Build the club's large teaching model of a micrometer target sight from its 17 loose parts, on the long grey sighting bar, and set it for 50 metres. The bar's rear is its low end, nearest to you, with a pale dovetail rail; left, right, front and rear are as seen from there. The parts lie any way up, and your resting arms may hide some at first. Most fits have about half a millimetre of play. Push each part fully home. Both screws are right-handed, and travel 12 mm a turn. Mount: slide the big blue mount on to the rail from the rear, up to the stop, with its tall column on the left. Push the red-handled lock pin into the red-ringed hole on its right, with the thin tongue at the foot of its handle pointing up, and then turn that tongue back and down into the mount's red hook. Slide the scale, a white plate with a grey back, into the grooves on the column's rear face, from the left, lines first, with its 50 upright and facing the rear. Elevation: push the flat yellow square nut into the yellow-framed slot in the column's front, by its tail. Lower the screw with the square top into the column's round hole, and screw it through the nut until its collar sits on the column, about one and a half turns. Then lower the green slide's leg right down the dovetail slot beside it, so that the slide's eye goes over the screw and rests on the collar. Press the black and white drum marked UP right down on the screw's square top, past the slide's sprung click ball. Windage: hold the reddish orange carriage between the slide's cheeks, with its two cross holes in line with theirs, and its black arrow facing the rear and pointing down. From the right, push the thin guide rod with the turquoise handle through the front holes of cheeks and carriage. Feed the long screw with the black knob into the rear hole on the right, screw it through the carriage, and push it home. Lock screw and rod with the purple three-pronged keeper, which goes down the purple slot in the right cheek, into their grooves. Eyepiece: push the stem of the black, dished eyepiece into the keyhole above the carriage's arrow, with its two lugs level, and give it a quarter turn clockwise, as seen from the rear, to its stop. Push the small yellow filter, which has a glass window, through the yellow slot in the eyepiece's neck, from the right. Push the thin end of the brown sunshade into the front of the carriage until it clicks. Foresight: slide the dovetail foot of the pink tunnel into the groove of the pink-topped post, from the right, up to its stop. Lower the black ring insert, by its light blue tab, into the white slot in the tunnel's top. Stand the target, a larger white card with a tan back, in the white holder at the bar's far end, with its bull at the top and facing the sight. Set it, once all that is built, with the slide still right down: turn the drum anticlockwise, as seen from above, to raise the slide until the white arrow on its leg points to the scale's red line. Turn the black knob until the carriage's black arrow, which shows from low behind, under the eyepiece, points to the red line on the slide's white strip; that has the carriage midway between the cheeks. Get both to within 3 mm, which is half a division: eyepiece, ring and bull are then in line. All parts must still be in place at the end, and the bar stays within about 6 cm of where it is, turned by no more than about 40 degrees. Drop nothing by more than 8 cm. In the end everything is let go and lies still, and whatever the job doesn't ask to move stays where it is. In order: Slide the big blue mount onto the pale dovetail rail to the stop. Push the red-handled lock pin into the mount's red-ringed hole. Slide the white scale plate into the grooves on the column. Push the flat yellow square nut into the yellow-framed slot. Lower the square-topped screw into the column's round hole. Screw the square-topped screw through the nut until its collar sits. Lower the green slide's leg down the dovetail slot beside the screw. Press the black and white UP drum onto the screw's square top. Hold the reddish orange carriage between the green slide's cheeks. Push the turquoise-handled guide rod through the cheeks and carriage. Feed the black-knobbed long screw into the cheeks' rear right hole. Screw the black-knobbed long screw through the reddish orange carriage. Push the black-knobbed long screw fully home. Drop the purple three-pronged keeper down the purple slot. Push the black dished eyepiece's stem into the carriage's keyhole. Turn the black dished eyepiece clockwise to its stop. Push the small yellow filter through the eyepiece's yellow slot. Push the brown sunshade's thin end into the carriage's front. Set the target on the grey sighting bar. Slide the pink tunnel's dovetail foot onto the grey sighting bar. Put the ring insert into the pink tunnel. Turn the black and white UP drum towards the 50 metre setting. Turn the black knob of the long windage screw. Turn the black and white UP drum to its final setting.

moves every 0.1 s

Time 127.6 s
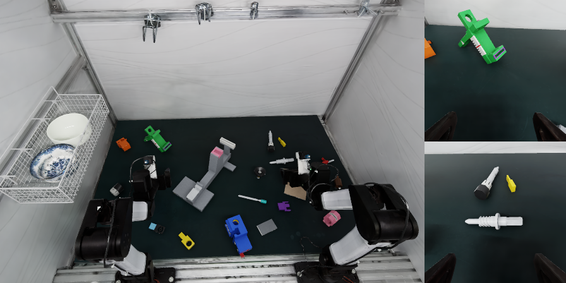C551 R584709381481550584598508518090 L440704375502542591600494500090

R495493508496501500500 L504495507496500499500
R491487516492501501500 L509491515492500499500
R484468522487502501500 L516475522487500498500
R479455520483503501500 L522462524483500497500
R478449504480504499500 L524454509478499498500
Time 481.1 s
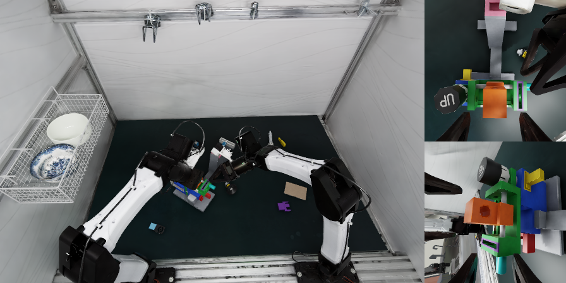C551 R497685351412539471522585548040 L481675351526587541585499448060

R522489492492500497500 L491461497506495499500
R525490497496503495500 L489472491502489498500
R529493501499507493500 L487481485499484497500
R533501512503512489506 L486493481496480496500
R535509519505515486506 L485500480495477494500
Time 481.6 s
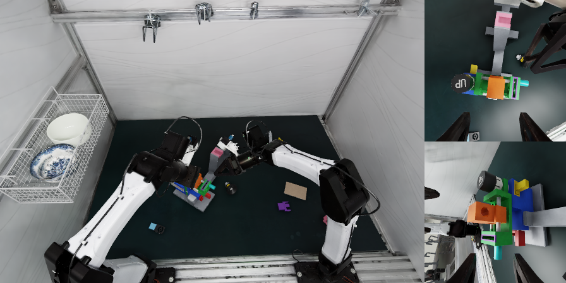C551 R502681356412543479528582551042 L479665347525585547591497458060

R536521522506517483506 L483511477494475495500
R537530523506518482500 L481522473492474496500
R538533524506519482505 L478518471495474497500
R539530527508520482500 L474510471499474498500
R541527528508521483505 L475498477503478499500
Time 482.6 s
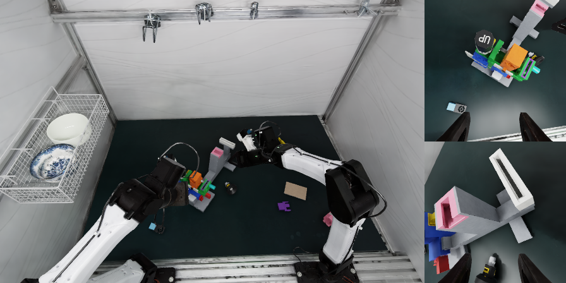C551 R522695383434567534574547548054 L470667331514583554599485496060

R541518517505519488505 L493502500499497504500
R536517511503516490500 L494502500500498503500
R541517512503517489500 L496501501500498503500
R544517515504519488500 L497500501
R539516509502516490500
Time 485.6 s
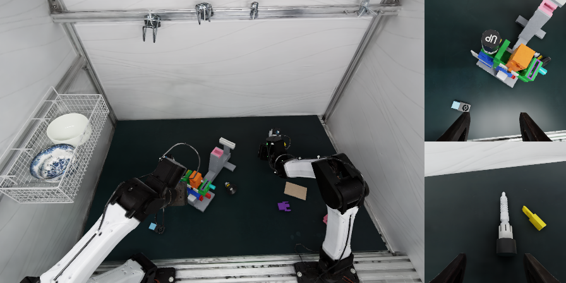C551 R566708410508553585599504488065 L468668331510584553599489499060

R514518490493503497500
R509517490493502498500
R505515490494501499500
R502511493496500499500
R501506496
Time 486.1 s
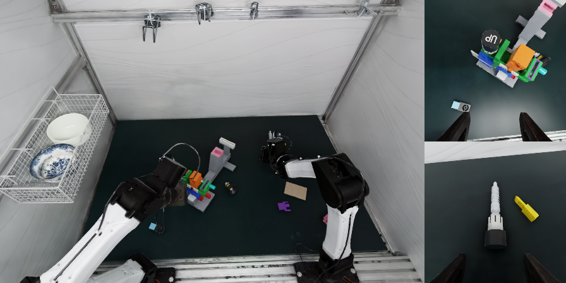C551 R569712408511557581599501486065 L468668331510584553599489499060

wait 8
R499498501
R499498501
R500503508
R501507513
R502508516
R501503518503499501500
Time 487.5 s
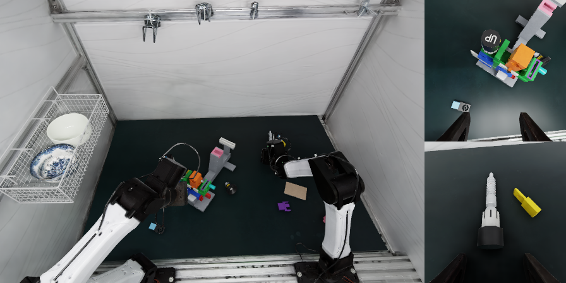C551 R571717409513559579599500484065 L468668331510584553599489499060

R498496519504498501500
R495493519505497501500
R495494518504497501500
R495495515504497501500
R496496515503498501500
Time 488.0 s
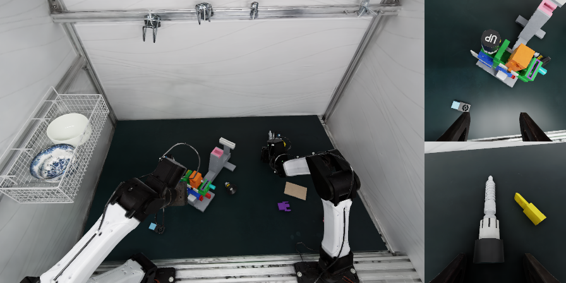C551 R572719413513558580599500484065 L468668331510584553599489499060

R496497515503498501500
R495496514503498501500
R496496511502498501500
R496496508
R496496507
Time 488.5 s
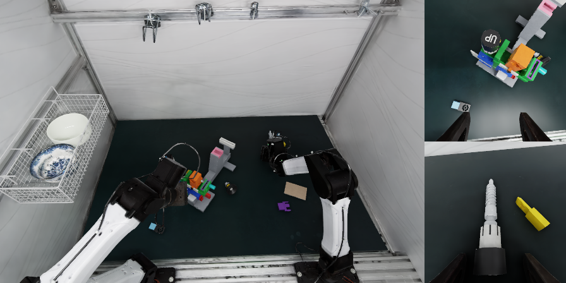C551 R571719415513557581599501484065 L468668331510584553599489499060

R496496507
R496495507
R496496505
R498498502
hold
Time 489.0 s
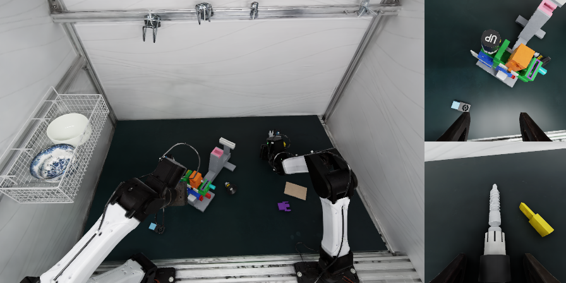C551 R570718416511556582599502486065 L468668331510584553599489499060

hold
hold
R500500500500500500460
R500500500500500500460
R500500500500500500470
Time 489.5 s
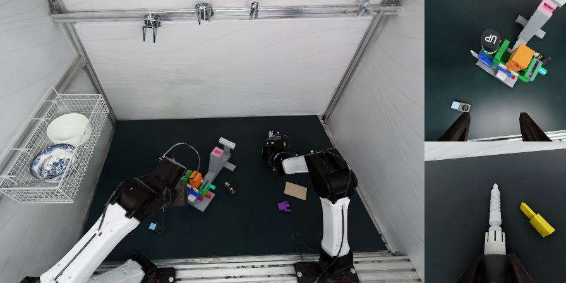C551 R570718416511556582599502486030 L468668331510584553599489499060

R500500500500500500487
R500500500500500500488
R500500500500500500488
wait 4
R499489498 L500501499
R498477496
R492466490500498501490
R486454483501495503490
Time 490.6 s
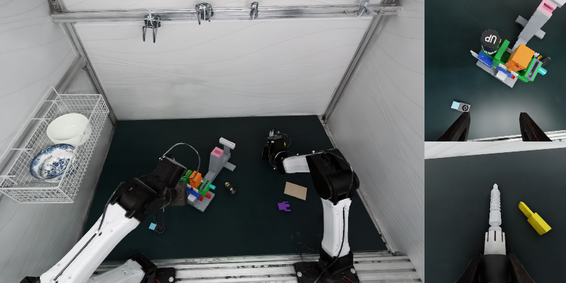C551 R570716415511558581599501486030 L468668331510584554599489499060

R483450483503495505490
R476456476502492508490
R469467469500489509490
R467477462498487511490
R467479459498486512490
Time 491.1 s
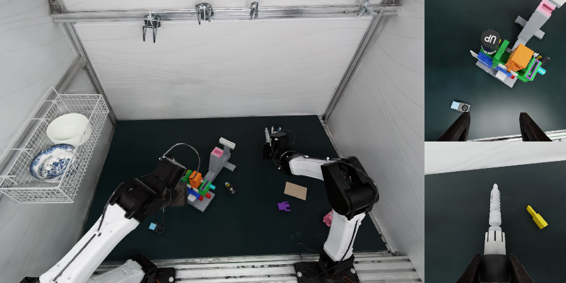C551 R563703406497558581600509498030 L468667331511584554599488499060

R469477458499486514490
R470476459499486514490
R472477457499486514490
R473479455499485514490
R474482452499485514490
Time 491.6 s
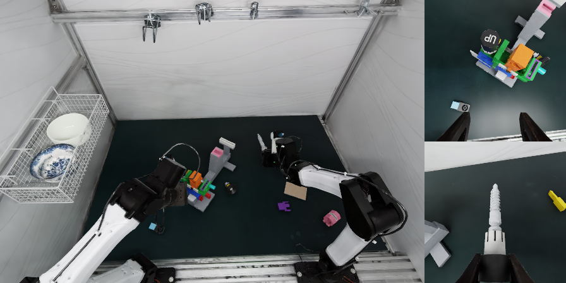C551 R556696391476559577597522513030 L468668331511584554599488499060

R475485450499485514490
R475486450499485514490
R477487449498485514490
R482489464499489511490
R483491463499488510490
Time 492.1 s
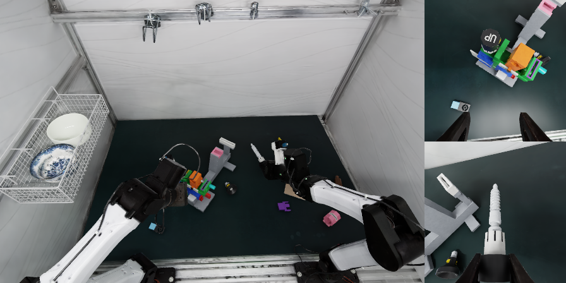C551 R551693375457556571590535527030 L468668331510584553599488499060

R482494459499487511490
R481495450498485512490
R484492462499489510490
R483491463499488510490
R484496459499487511490
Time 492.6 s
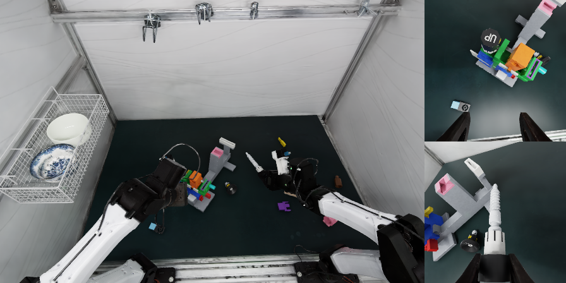C551 R547692362443553563582544537030 L468668331510584553599488499060

R483501449497485512490
R481500447497483513490
R479496448498483514490
R480497451498483513490
R479498451498482513490
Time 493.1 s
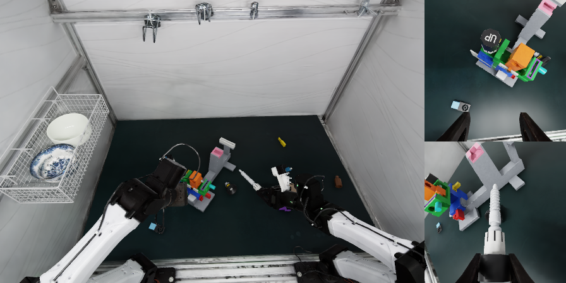C551 R543694345429549551570554546030 L468668331510584553599489499060

R478497452498481514490
R480495459499483512490
R480492463499484512490
R479489467499485512490
R478489470499486511490
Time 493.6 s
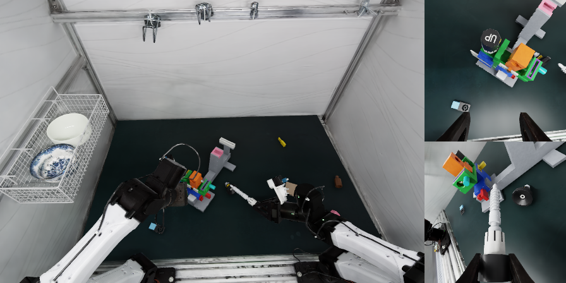C551 R537695330415542532553564555030 L468668331510584554599489499060

R479490474499486510490
R477487480499488509490
R475486484499488508490
R480487488500491507490
R480482496502493507490
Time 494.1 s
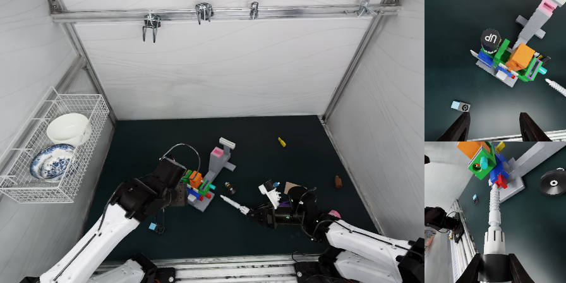C551 R530696324410540519543570557030 L468668331510584554599489499060

R480479501503495507490
R478478502503495506490
R482480501503496506490
R485483501503497506490
R487485502503498505490
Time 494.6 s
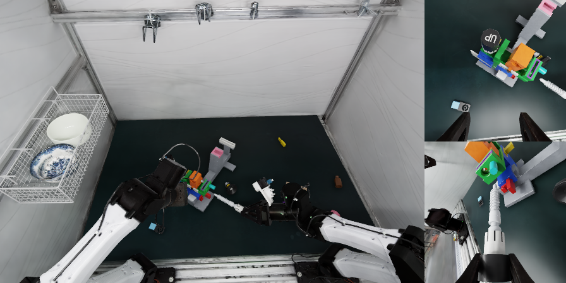C551 R525694325409538516540571558030 L468668331510584554599489499060

R487486503503498504490
R486484504504498504490
R486484504504499504490
R489486503504499504490
R493487502504500504490
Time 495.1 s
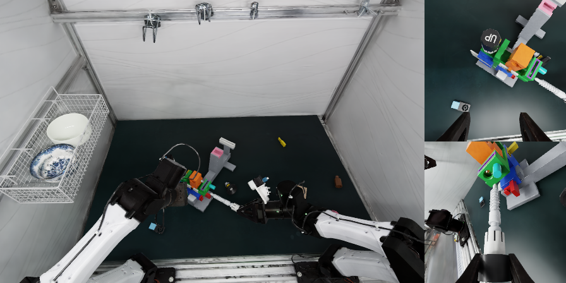C551 R522693326409538514538571559030 L468668331510584554599489499060

R495488501504500504490
R495488501504500504490
R495488500503500504490
R495488500503500504490
R496490500503500503490
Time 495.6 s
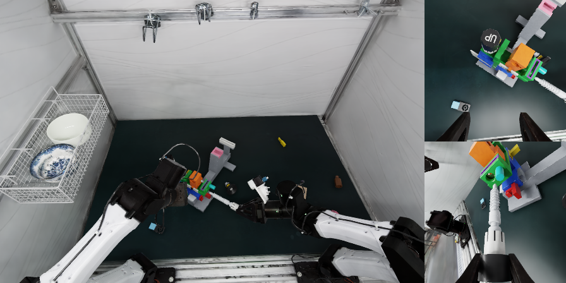C551 R521692326408536515537571560030 L468668331510584554599489499060

R498492500502500503490
R499493501
R500495500
R500498499
hold
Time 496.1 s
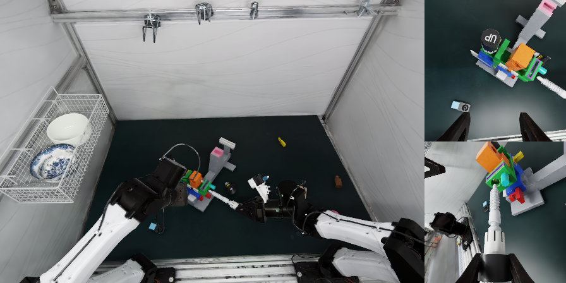C551 R520690327407534516536571561030 L468668331510584554599489499060

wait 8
R498502500
R497502502499499499490
R496502503
R494501504
R494499505
R494498505
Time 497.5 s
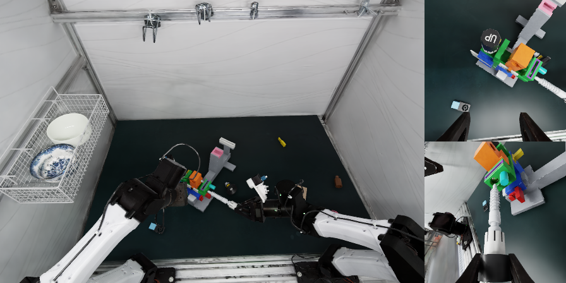C551 R519691327407535515536571560030 L468668331510584554599489499060

R494498505
R494498505500499500490
R495497504
R496497504
R497498503
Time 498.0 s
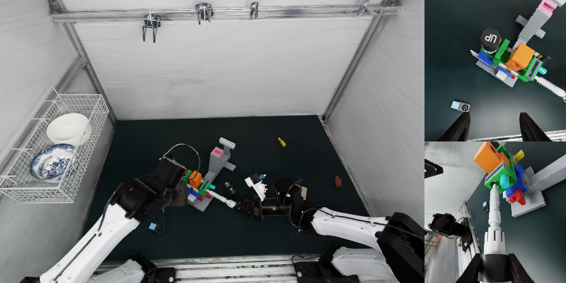C551 R518690328407535514536571560030 L468668331510584554599489499060

R498499502
R498499502
R498500502
hold
hold
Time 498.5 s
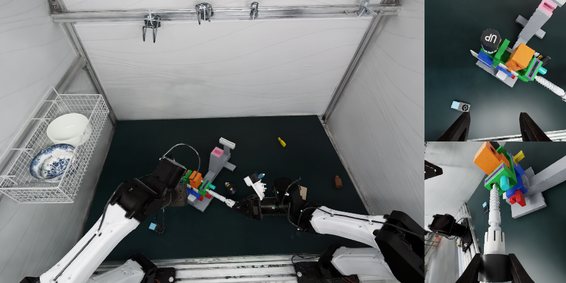C551 R517690328407535514536571560030 L468668331510584554599489499060

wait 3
R498500501
R496500502
R494500504501501500490
R493499504
R492498505
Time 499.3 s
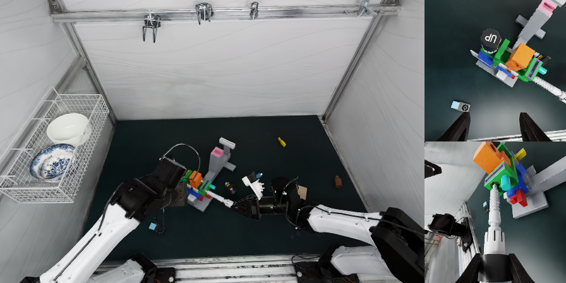C551 R516691329407535512535572560030 L468668331510584554599489499060

R492497507
R492498508502502501490
R492498508501503501490
R495499507
R497498506501503500490
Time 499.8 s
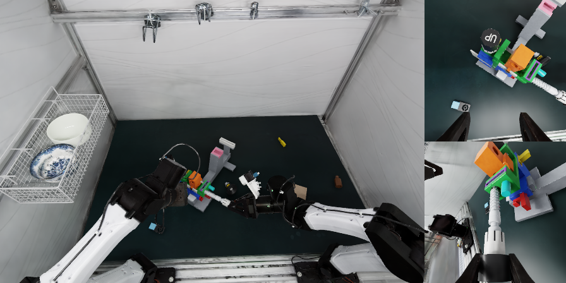C551 R514690329407534511534571561030 L468668331510584554599489499060

R497498507501504500490
R498499507501504500490
R498498507501504500490
R498498507501504500490
R498498507501504500490
R498498507501504500490
R498498507501503500490
R498498507501504500490
R498498507501504500490
R498499507501504500490
R498499507501503500490
R496499509501503500490
R494498510501504500490
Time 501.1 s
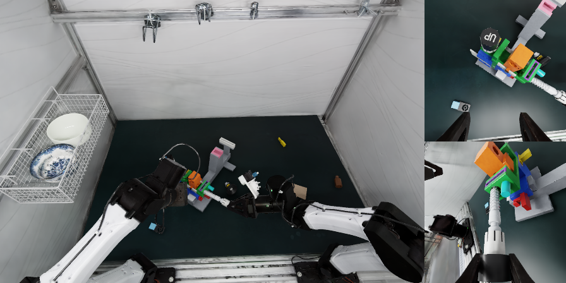C551 R513690329407534511533572561030 L468668331510584554599489499060

R493498511501504500490
R493498512502504500490
R492498512502504500490
R492499513502505500490
R493498514502505500490
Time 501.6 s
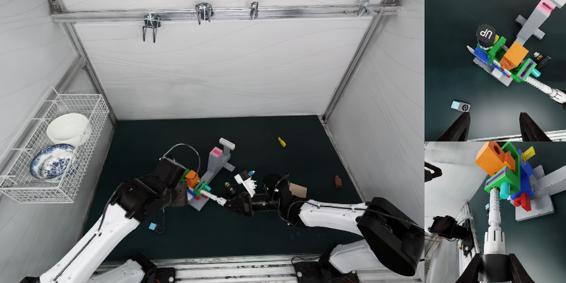C551 R510690330407534509533572562030 L468668331510584554599489499060

R493498514502505500490
R495498513502505500490
R497498512502506500490
R499498511502506500490
R500498511502506500490
R500498511502506500490
R500498511502506500490
R500498511502506500490
R500498511502506500490
R500498511502506500490
R500498511502506500490
R500498511502506500490
R500498511502506500490
R500498511502506500490
R500499508502506500490
R501500504502506500490
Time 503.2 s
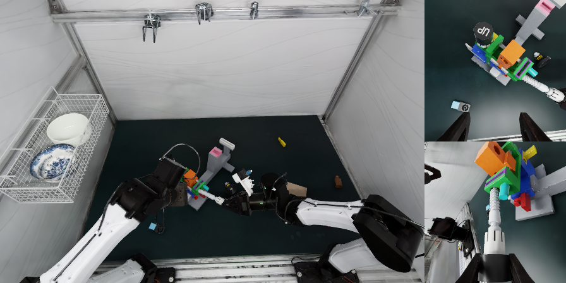C551 R508690331407534509532572561030 L468668331510584554599489499060

R502500501502506500490
R504501499502505500490
R509501496502505500490
R514501493502504500490
R517501490501503500490
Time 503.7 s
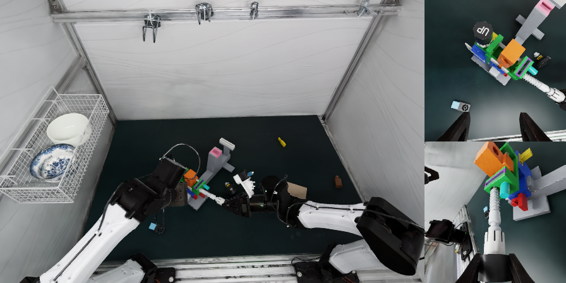C551 R509690330407534514535571561030 L468668331510584554599489499060

R517500486
R511503486499504499490
R506504485499507499490
R504504488499506499490
R504504491499507499490
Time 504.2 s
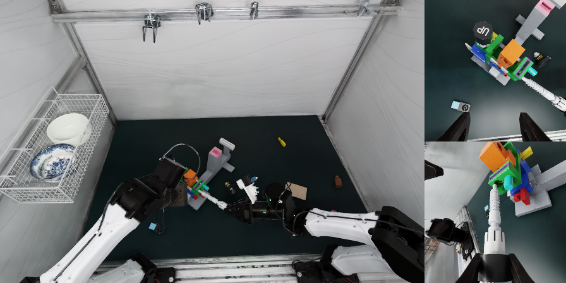C551 R510689326408534518538570560030 L468668331510584554599489499060

R505504494499509500490
R504504493499508500490
R505504492499509500490
R504503494499510500490
R506503496499508500490
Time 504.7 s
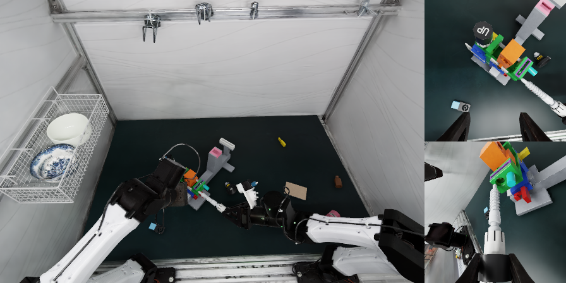C551 R509689323410535525543570557030 L468668331510584554599489499060

R507504499499506500490
R509505502499504499490
R508505499
R508505498
R508505498
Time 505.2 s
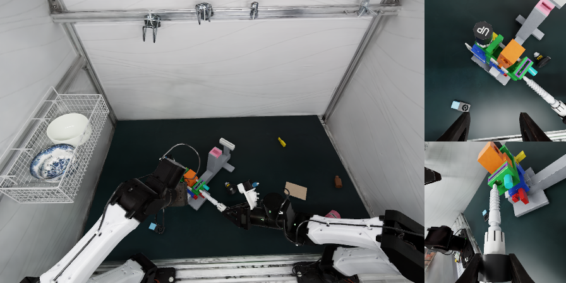C551 R509689323411535528545570555030 L468668331510584554599489499060

R506505498
R504505499
R502504499
R502502500
hold
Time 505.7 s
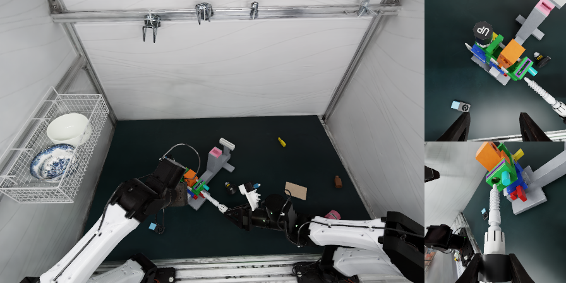C551 R510690323411535528545570555030 L468668331510584554599489499060

hold
hold
hold
hold
hold
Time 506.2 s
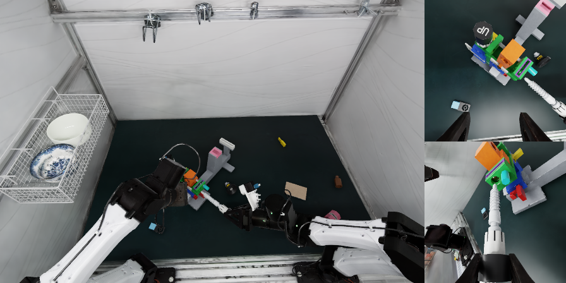C551 R511690322411536528546570555030 L468668331510584554599489499060

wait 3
R498499502
R497499505500501500490
R496499506
R496498508
R495497508
R493495508
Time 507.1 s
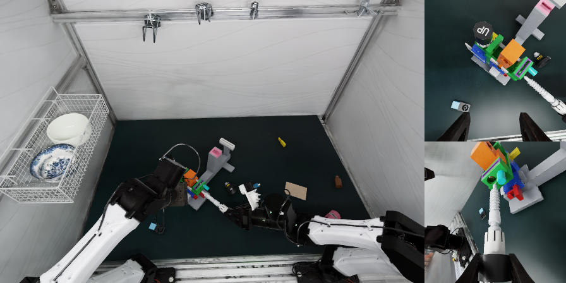C551 R511691323412537529547570554030 L468668331510584554599489499060

R492494507
R492495507
R493494506
R494494506
R494493505
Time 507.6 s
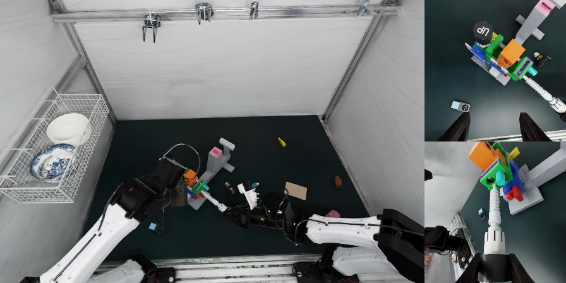C551 R510692324412538529547570553030 L468668331510584554599489499060

R494493505
R494493504
R494494504
R496495503
R497496502
R498496501
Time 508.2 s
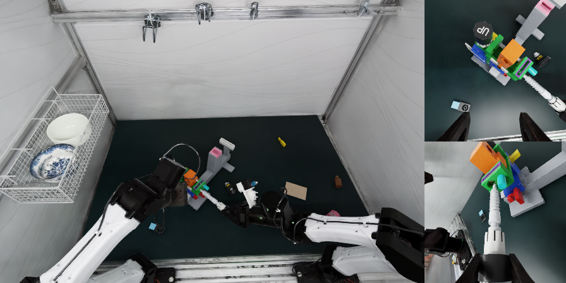C551 R509691325412537529547570553030 L468668331510584554599489499060

R498496501
R499497501
hold
hold
hold
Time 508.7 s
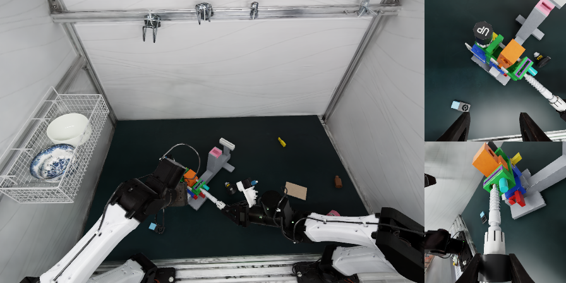C551 R509690326411536530546570554030 L468668331510584554599489499060

hold
R498501500
R496502502501499501490
R495501504
R494499505
R494496506
R493496505
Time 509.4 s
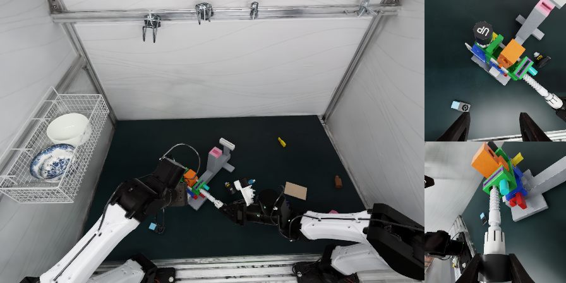C551 R507690327411535529546571554030 L468668331510584554599489499060

R494498505
R494499505
R496500504
R498499502
hold
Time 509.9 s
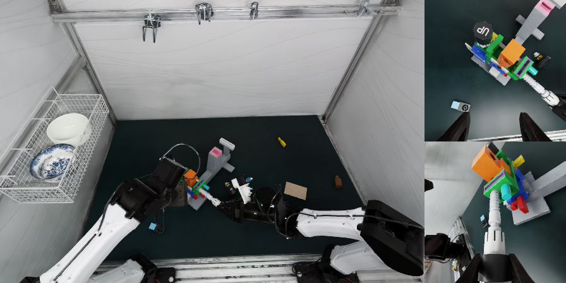C551 R504690329411535529545571554030 L468668331510584554599489499060

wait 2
R498499502
R496499504
R494499505
R493499506
R494499505
R494499505
